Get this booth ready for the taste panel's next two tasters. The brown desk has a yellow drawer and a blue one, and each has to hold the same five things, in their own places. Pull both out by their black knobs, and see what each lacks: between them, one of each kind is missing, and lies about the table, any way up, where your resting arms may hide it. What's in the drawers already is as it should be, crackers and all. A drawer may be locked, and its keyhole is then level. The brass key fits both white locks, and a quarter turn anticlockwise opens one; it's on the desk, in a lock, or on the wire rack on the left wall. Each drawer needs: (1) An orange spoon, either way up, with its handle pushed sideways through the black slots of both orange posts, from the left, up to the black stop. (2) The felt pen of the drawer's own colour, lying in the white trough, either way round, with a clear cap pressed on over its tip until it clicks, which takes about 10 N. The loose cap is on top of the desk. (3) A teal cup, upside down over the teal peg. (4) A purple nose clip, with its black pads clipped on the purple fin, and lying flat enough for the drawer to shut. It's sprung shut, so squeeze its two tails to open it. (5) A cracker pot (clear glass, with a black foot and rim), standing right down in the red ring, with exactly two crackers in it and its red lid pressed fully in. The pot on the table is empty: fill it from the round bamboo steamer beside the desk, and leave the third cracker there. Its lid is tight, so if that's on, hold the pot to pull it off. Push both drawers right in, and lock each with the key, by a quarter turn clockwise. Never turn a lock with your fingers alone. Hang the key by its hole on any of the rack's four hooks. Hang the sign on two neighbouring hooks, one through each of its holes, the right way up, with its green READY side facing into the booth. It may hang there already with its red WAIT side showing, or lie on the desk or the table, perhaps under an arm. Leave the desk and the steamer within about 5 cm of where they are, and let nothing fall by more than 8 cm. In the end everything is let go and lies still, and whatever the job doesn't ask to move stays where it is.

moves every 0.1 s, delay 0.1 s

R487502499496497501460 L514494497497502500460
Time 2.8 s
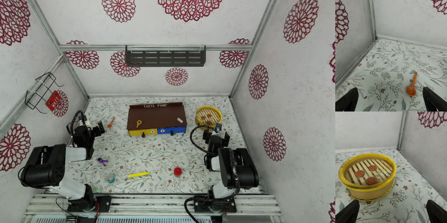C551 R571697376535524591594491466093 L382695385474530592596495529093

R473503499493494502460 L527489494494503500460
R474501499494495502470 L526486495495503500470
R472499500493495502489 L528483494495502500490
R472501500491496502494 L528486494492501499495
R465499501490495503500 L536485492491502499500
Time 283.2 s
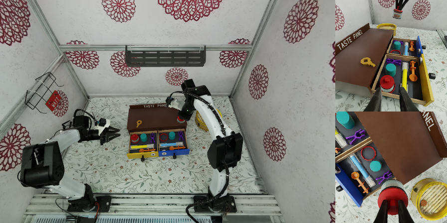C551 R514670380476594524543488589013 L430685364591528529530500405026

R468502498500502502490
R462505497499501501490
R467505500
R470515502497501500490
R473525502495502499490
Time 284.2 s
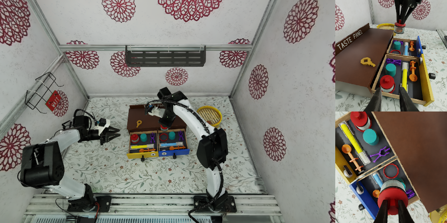C551 R492679373477596514541496591013 L430685364591528529530500405026

R494541509498501498490
R494541509498501498490
R494536508
R494531508499500499490
R495527507499500499490
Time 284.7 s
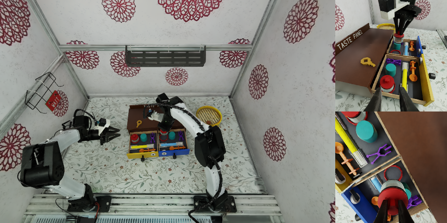C551 R491690374479597511542498591013 L430685364591528529530500405026

R496527506
R497527505
R497526504498500498490
R497525505
R497525504
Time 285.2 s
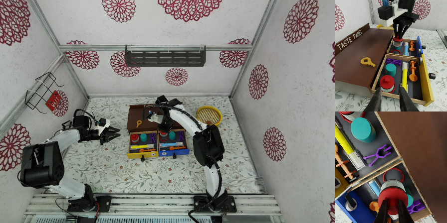C551 R490694374480597511542499591013 L430685364591528529530500405026

R498524504498501498490
R498521503
R498518504
R498516504
R498514504
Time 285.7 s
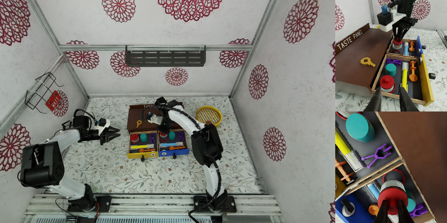C551 R490697374481598509542499591013 L430685364591528529530500405026

R499514504
R499514504
R499513503
R500508501
R500504500
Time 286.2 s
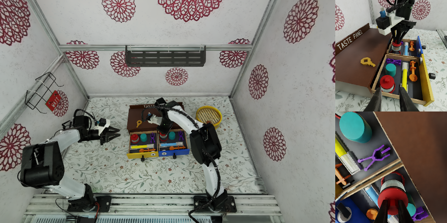C551 R490700375482598509542500591013 L430685364591528529530500405026

hold
hold
hold
hold
R501506500
R501511501
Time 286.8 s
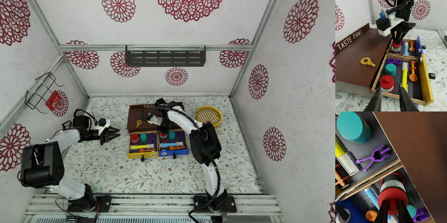C551 R490701375482598509543500590013 L430685364591528529530500405026

R500510501
R499510502
R499508503
R499506502
R499507502
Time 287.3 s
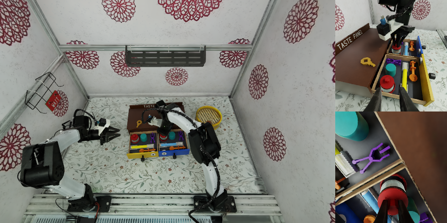C551 R490704375482598508543500590013 L430685364591528529530500405026

R499508502
R499506501
R500507501
R500508500
R500507500
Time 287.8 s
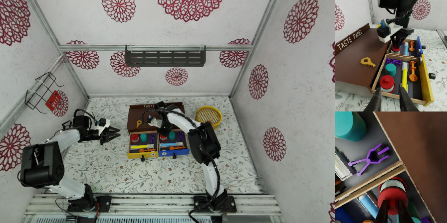C551 R490707375482598509543499590013 L430685364591528529530500405026

R500505500
R500504500
R500504500
R500504500
R500504500
R500504500
R500503500
R500503500
R500503500
R500503500
R500503500
R500503500
R500503500
R500503500500500500514
R500503500500499500511
R500503499499500500509
R501501497
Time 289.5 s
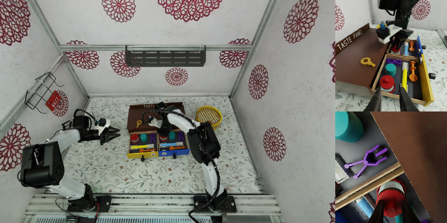C551 R489708376481598510543499590024 L430685364591528529530500405026

R501501497
R501501497
R502486497 L503494496493499504474
R503471496 L506489492487498508474
R503470496 L505488494488498509491
R503456497501500501500 L506486493488498510500
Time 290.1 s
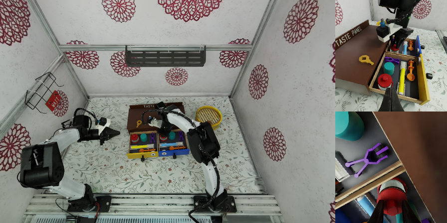C551 R490707375483598508543500590024 L430684363590533528531495405000

R502445498503501503500 L505491491486497511500
R502435498504502504500 L506493489484496512500
R508432490508508507500 L507492487482494514500
R515432481511513510500 L507493486481493516500
R515441480511513509500 L504496490485493514500
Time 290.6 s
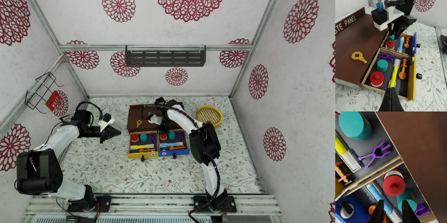C551 R491698373483598507545501589024 L433680360585548523534483408000

R515450481514516511500 L503499489484491515500
R515463483516519512500 L504503488483489518500
R519473477517523512500 L507500486483487520500
R517468480520524514500 L507497486485485522500
R514465485523525516475 L504495487487481522500
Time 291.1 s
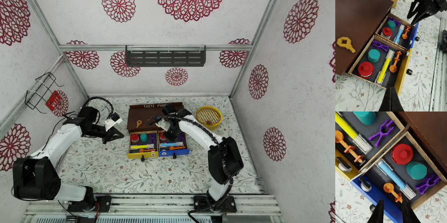C551 R501691359480596518563499578024 L438680354573567517545472415000

R514467488524526517475 L502495488489479523500
R516472488523527517492 L502497488492476523500
R516475488523528517500 L502498489495474522500
R517480488523528517500 L501501490500471521500
R518484488523529517500 L500503493503469519500
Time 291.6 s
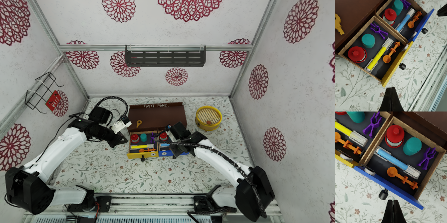C551 R508691347477590538580496560000 L444679347553583517563475427000

R515495494521526516500 L499505495507468516500
R512503500520523514500 L498508497510467514500
R506498508517518512500 L495505503511472510500
R501500513515514512500 L497500506514473506500
R496501517515511512500 L499497506517472504500
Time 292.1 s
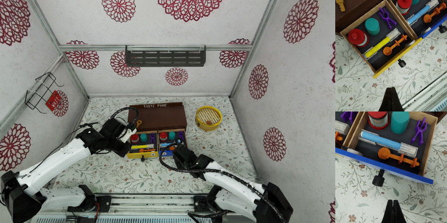C551 R516702336482583553592494540000 L449682338529591529583491445000

R495499516514508511500 L500496506517476503500
R493503515513506510500 L502506505518477501500
R491505517513506510500 L501516506520476499500
R491499516513505510500 L500527506519477498500
R490487517512504510500 L503529508519481496500
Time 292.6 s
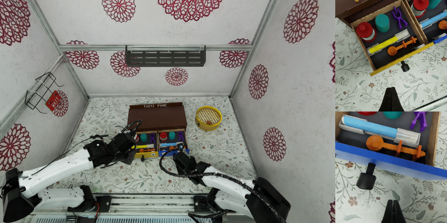C551 R518715335484581557594495533000 L451690333514588545594503465000

R487473519513504511500 L502516515518484494500
R487471519512503510500 L504515515517486493500
R490474516511503508500 L506514514516488494500
R492475515510503507500 L505518511515489495500
R493477513509503506500 L504512511513490496500
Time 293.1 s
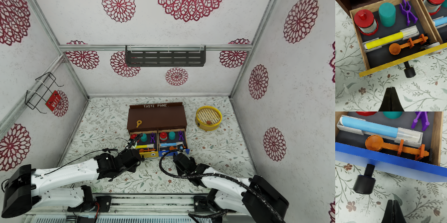C551 R517715337482577561595498532000 L451702332510582556597504477000

R494482510506502504500 L504507512513491496500
R495488507504501503500 L504503512512492496500
R496492504 L501505510511493497500
R497496502 L500504508510494498500
R498498501 L499503508510494499500
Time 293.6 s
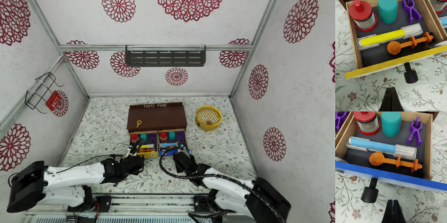C551 R516711340480572566596500529000 L453709332510578561598502483000

R499499500 L500502508509494499500
R499500500 L499503508509494499500
L498503507509494499500
L497500507509495500500
L497497508508496500500
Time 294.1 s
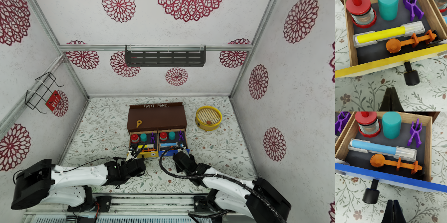C551 R515710340480572566596500529000 L454712332509577564599500485000

L497495508508496500500
L496495508507496501500
L495496507507496501500
L495496507506497502500
L496496506506497501500
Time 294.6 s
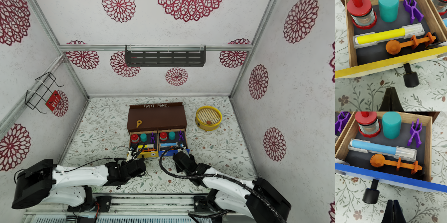C551 R515710340480572566596500529000 L454712332509575566599500486000

L496497504504498501500
L497498503503499501500
L498499501
hold
hold
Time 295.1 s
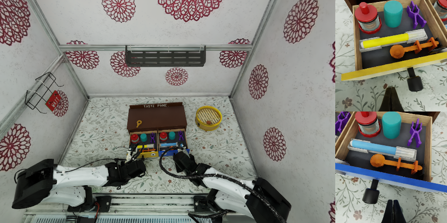C551 R515710340480572566596500529000 L453711334507572569599501489000

hold
hold
R499500508 L500500508
R498500516 L499500517
R497499525 L499500525
R496498531 L500501530
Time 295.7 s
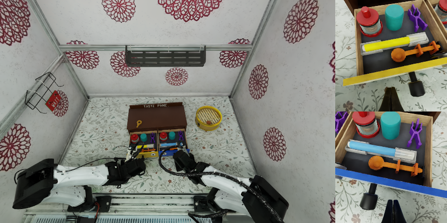C551 R515711343481573566596499528000 L452711337506571570599502490000

R494497537 L504500535498503499500
R492496542502497501500 L506498542499504498500
R492495537503497502500 L509495539500504497500
R491493539503497502500 L511492542501505496500
R492493541503497502500 L512491544501505495500
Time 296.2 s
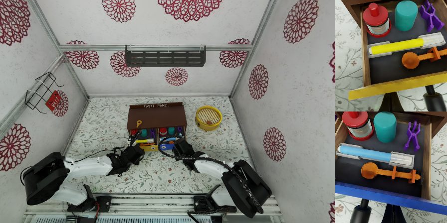C551 R515712356483574564596499527000 L448714349501573568600506492000

R492493538503497502500 L512490542502505495500
R492492539504497503500 L512489543502505495500
R492492537504497503500 L512489541502505495500
R492492537504498503500 L512488542502505494500
R493492528504498502500 L513488533503504494500
